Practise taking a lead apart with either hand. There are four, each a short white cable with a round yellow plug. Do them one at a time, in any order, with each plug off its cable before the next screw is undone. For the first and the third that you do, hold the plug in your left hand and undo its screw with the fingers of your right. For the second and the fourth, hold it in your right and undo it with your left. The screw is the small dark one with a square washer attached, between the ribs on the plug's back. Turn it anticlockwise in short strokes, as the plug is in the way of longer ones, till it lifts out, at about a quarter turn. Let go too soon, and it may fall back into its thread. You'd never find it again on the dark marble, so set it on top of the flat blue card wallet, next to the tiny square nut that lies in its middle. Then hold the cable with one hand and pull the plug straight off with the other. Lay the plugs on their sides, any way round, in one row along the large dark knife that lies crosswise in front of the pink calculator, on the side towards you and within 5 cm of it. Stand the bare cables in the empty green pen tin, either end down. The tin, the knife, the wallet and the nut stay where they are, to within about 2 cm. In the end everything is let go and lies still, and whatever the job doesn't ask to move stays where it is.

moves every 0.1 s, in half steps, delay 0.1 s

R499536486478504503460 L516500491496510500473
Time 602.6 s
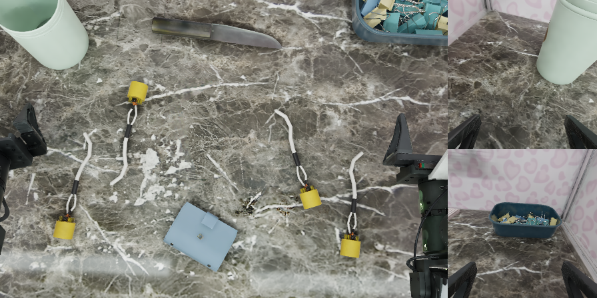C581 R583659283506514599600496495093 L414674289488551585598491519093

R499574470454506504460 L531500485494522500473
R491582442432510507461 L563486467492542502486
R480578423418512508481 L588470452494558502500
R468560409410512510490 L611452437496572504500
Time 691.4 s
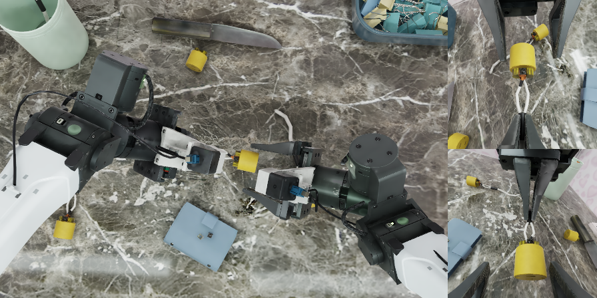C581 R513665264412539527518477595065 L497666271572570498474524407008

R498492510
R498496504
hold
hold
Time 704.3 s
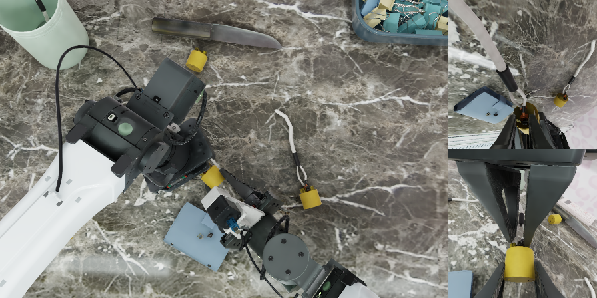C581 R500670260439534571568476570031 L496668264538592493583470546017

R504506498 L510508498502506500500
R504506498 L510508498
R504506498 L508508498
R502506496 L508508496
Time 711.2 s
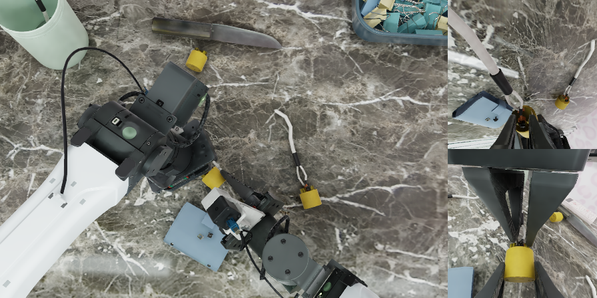C581 R500671260439535571567476570031 L496670265537593495584468544017

L500498498
L496496502
L494494502
L492492504
L492490504
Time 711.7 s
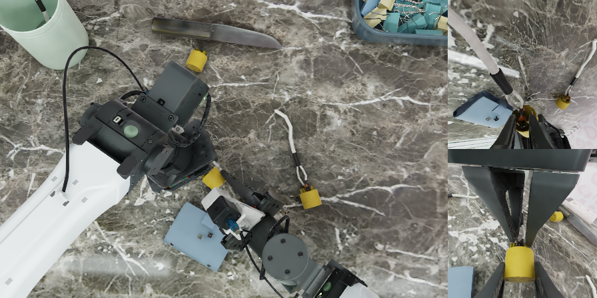C581 R500671260439536571567476570031 L496670264537593494585469543017

L494490504
L496492504
L498494502
L500494500
L500494500
L500494500
L500494500
L500494500
L500494500
L500494500
L500494500
L500494500
L500496500
L500496500
L500496500
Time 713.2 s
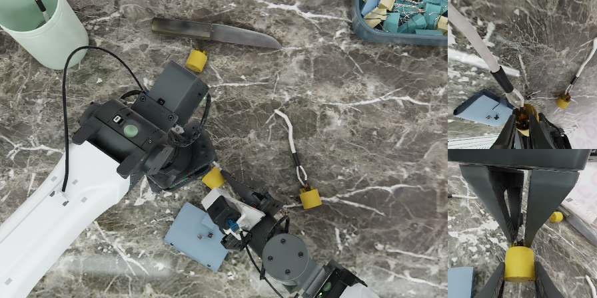C581 R500671260439535571567476570031 L496669264537593493585469544017

L500496500
L500496500
L500496500
L500496500
L500496500
L500496500
L500496500
hold
hold
L500496500500500498489
L500496500500500498489
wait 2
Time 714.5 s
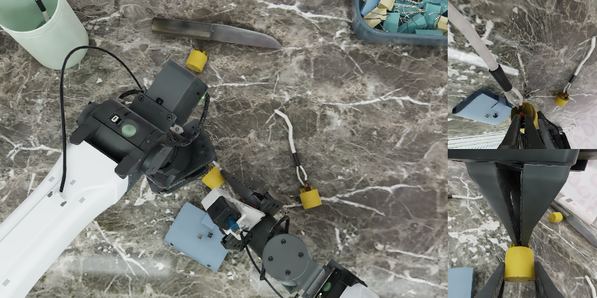C581 R500671260439535571568476570031 L496669264538592493584469544008

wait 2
L498500500486468503500
L496502500472434505500
L496500498462406508500
L496500498456390508500
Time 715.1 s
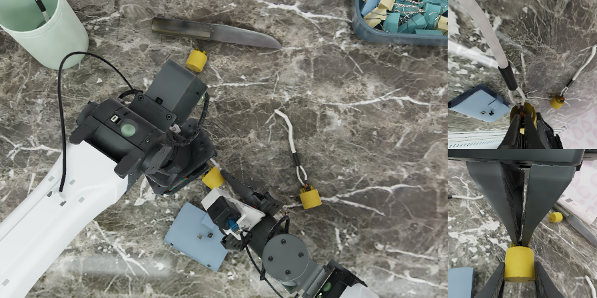C581 R500671260439535571568476570031 L496669264538592493577473558007

L496500498466416508500
L498502498478446505500
R500506498 L498504498488470503500
R500506498 L498504500494484502500
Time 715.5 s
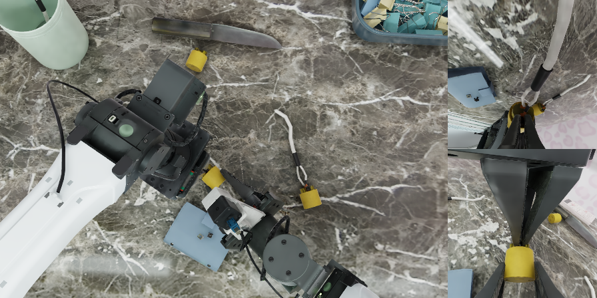C581 R500670260439534572568476569031 L496668264538592493551485585007

R500506498 L498504500496490502500
R500506498 L498504500498492502500
R500504498 L498504500
R500506498 L498504500
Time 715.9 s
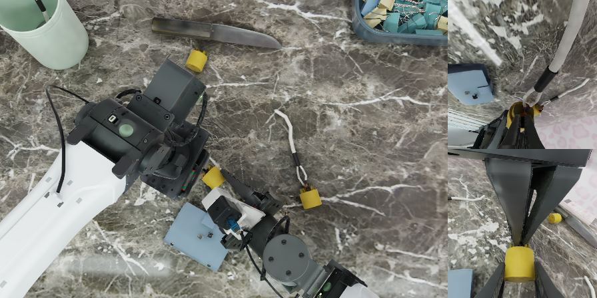C581 R500670260439534572568476569031 L496668264538592493546487588007

R502506498 L498504500
R502506500 L498504500
R502504500 L498504500500500502511
R502506498 L498502500500500502511
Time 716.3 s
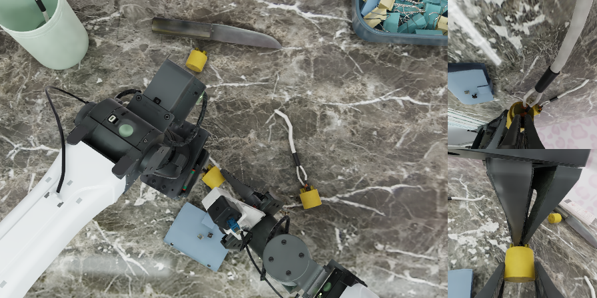C581 R500670260439534571568476569031 L496668264538592493545488588008

R502506498 L496498500506512500508
R502504500 L496494500510524500500
R502504500 L494494502524560497500
R502506500 L494494506538594496500
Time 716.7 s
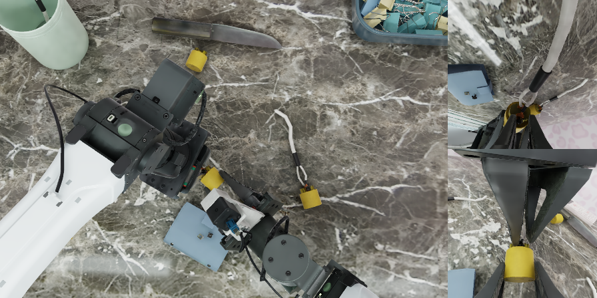C581 R500670260438534571567477570031 L496668264539592493549486586016

R502504500 L494498506542598496500
R504504502 L499504512542592496500
R504506500 L499508514534564498500
R502506500 L501512514524540503500
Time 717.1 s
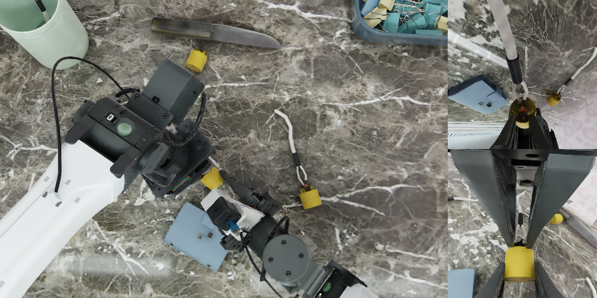C581 R500670260438534571567477570031 L497667262541591490577472558016

R502506498 L495514518520522505500
R502504500 L493514520516514507500
L491514522514510507500
R500504498 L489514523514506507500
